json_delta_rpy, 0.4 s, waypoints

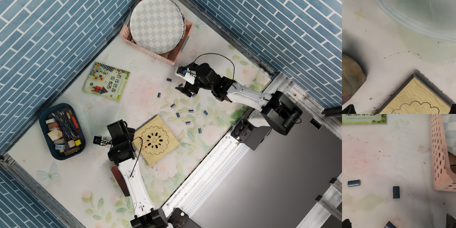R 367 -269 94, 74 23 -63, 29 -96 -1, 94. L 398 114 136, 24 9 -96, 43 -90 2, 94. Camera 239 -26 1283, 6 -7 -100, -80 -60 0

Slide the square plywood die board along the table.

{"right": {"position": {"x": 1.0, "y": 2.0, "z": 2.0}, "rotation": {"roll": 0.1, "pitch": -0.3, "yaw": 0.6}}, "left": {"position": {"x": -10.0, "y": -24.6, "z": -10.9}, "rotation": {"roll": -2.8, "pitch": 10.4, "yaw": 1.8}}}
